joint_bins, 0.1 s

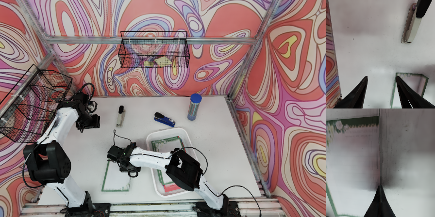R joints 67 129 101 -53 6 68, 199 122 20, 16 11 -98, -1 -99 -12, 1. L joints 4 102 90 -63 -1 0, 386 338 143, 24 3 -97, 9 -100 -1, 61. Camera -99 -41 883, 64 -1 -77, -1 -100 0

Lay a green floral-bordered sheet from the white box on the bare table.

128 128 128 128 128 128 0 128 128 128 128 128 128 167
